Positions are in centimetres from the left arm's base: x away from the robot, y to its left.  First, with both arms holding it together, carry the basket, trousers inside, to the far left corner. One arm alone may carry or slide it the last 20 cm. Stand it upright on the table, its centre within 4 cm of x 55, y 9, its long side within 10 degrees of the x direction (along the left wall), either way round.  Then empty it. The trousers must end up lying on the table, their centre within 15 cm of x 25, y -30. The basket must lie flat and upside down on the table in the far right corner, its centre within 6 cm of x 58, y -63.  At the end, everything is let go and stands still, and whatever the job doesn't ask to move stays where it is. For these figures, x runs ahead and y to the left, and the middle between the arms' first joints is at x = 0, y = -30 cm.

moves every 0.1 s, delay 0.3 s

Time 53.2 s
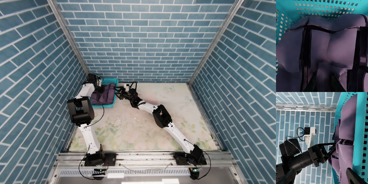C550 R448660389408489538491599507084 L415672398503587550599493507026

R498554498490499489500 L512570472478501497490
R498554498490499489500 L512571472478502497490
R498554498490499490500 L512572472478502497490
R498554498490499489500 L512572472478502497490
R498554498490499489500 L512573473478501497490
R498554498490499489500 L512573473478501497490
R498554498490499490500 L512574473478501497490
R498554498490499490500 L512574473478501497490
R498554498490499489500 L512574473478501497490
R498554498490499489500 L512575473478501496490
R498554498490499489500 L512575473478501496490
R498554498490499489500 L512575474478501496490
R498554498490499489500 L500500500500500500490
R498554498490499489500
R498554498490499489500 L500502499
R498554498490499489500 L503504499
R498554498490499489500 L503504499
R498554498490499489500 L504505499
R498554498490499489500 L503505499
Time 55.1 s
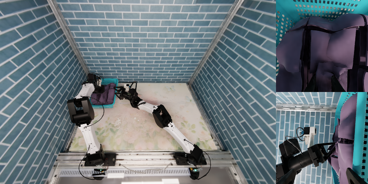C550 R448660389408489538491599507084 L415672398503586550600493507025

R498554498490499489500 L504505499
R499550497490499489500 L503505499
R500547496490499489500 L504505499
R504541495490499489500 L503505499
R508535493490499489500 L504505499
R515530490490499489500 L503504499
R519526489490498490500 L504505499
R516524491492498491500 L503505499
R515520491494497493500 L503505498
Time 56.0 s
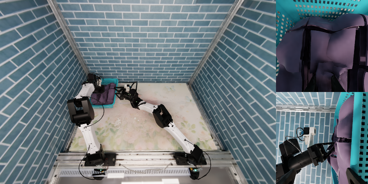C550 R450661388409491540492600505084 L415672398503586550600493506025

R515495494 L503505498
R516477495504498503500 L504505499
R513461498507499506500 L504505499
R511449501510499508506 L504505499
R509445503511500510506 L503505498
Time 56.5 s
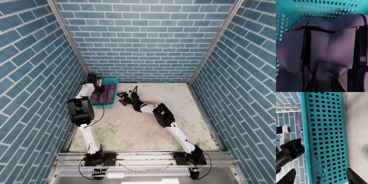C550 R455683382408512538508599489084 L415672398503586550600493506025

R509448503511500509500 L503505498
R509453503510500509500 L503505498
R508457503509499508500 L503505498
R508457504509499508500 L502505498
R507456504509499508500 L502505498
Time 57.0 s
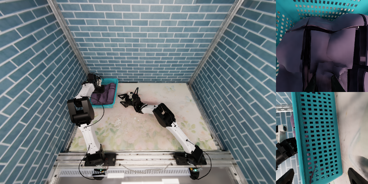C550 R457683381408511538507599489090 L415672398503586550600493506025

R506458504509500507500 L502505498
R506458504508500507500 L503505498
R506459504508500506500 L502505498
R505459503508500506500 L502505498
R505459503508500506500 L502505498
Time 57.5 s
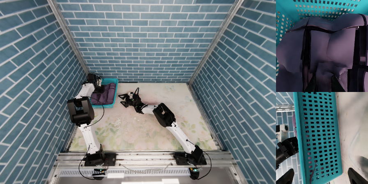C550 R457683381408509538506599491090 L415672398503586550600493506025

R505459503508499506500 L502505498
R505459503508499506500 L502505498
R505459503508499506500 L501505498
R505459504508500506500 L501505498
R505459504508500506500 L501504498
R505460504508500506500 L501504498
R504462503507500506500 L501504498
R504465502507500505500 L501505498
R504466502506500505500 L501504498
R504466502506500505500 L501504498
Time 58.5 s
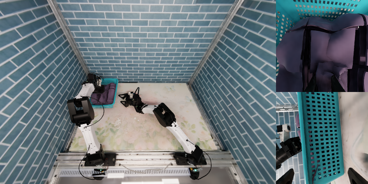C550 R458681381408507538505600492090 L415672398503586550600493506025

R503465503506500505500 L501504498
R503464503506500505500 L501504498
R503464503506500505500 L500505498
R503464503506500505500 L501504498
R503465503506500505500 L501504498
R503464503506500505500 L501504498
R503467503506500505500 L500504498
R503475502505499504500 L501504498
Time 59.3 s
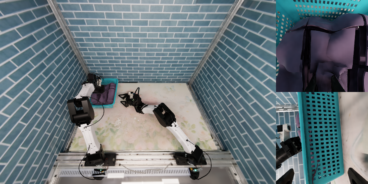C550 R458681381408507538504600492090 L415672398503586550600493506025

R503481502504499503500 L501504498
R503483501504500502500 L500504498
R503483502504500502500 L500504498
R502483501504500502500 L501504498
R502483501504500502500 L501504498
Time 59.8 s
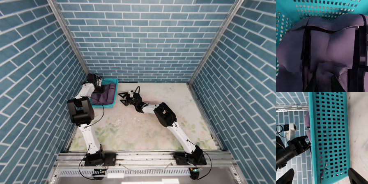C550 R458677382408504538502600494090 L415672398503586550600493506025

R501484502504500502500 L501504498
R499485502504500502500 L500504498
R494487504504500502500 L500504498
R490490506504500502500 L501504498
R484493508503499502500 L501504498
R482506509 L501504498
R487523506 L501504498
R487534503496500496500 L500504498
R486533502496500495500 L500504498
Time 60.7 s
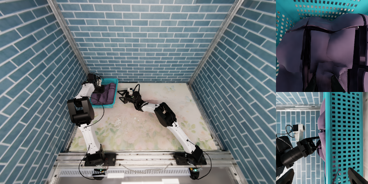C550 R455667385408496538496600501090 L415672398503586550600493506025

R484523502498500497500 L500504498
R488518501 L500504498
R490516501 L500504498
R490518503498501498500 L500504498
R489519504498501497500 L500504498
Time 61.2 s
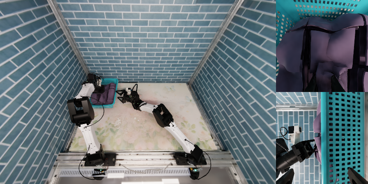C550 R451672387407499537498600499090 L415672398503586550600493506025

R490521503498501497500 L500504498
R491522501498501497500 L501504498
R493521500498501497500 L500504498
R495520500498501497500 L500504498
R496519500498501497500 L500504499
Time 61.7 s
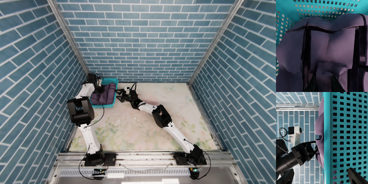C550 R449671388407498537498600499090 L415672398503586550600493506025

R496517500 L500504499
R496516500 L500503498
R497517499 L500503499
R497518499 L500504498
R497518499 L500504498
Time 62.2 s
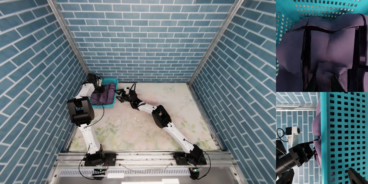C550 R448672388407499537499600498090 L415672398503586550600493506025

R497518499 L500504498
R497518499 L500504498
R497518499 L500504499
R497516499 L500504499
R497511499 L500503498
R499503500 L500503498
R500496501 L500504499
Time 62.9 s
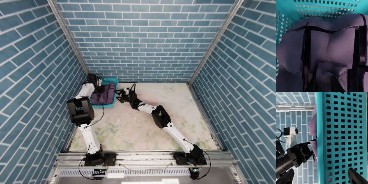C550 R448676388407501538500600497090 L415672398503586550600493506025

R500493501 L500503499
R500493501 L500503499
R500493501 L500504498
R501494501 L500503499
R500494501 L500504499
R500494501 L500504498
R501494501 L500503498
R501496501 L500503499
R501497501 L500504498
